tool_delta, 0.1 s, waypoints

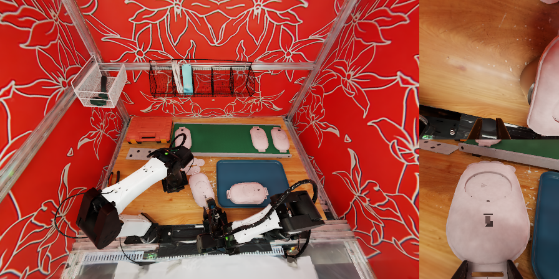R 14 797 244, -32 45 83, 93 -1 37, 37. L -129 740 307, 2 100 0, 94 -1 34, 16. Camera 856, 2 78 63, 100 -2 0

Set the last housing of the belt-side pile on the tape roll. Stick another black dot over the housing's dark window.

R500499500501500500487 L463559502501501495495
